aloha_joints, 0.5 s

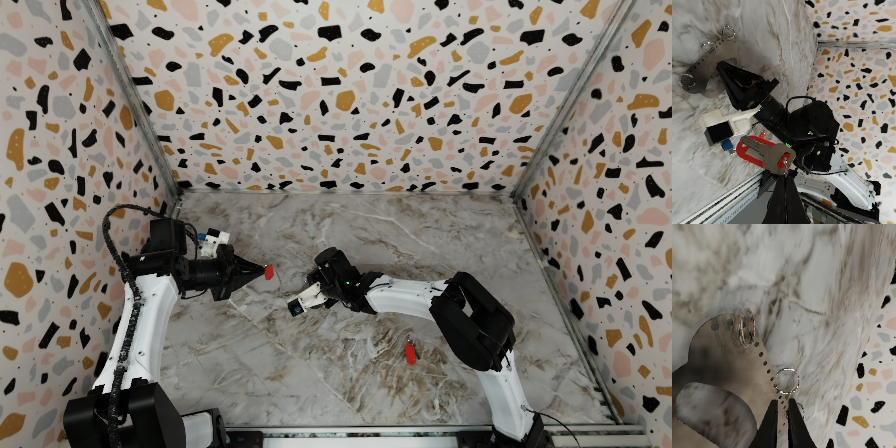R joints 48 126 82 0 2 -83, 381 115 37, 51 51 -69, 54 43 72, 8. L joints 11 75 64 -55 59 -30, 292 218 235, 38 -80 -47, 25 -40 88, 2. Camera -115 75 875, 64 -2 -77, -1 -100 2
[0.193, 1.303, 1.110, -0.960, 1.034, -0.525, 0.02, 0.840, 2.192, 1.429, -0.002, 0.041, -1.447, 0.09]

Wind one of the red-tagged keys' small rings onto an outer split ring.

[0.193, 1.303, 1.110, -0.960, 1.034, -0.525, 0.00, 0.750, 2.166, 1.379, -0.003, -0.422, -1.527, 0.08]
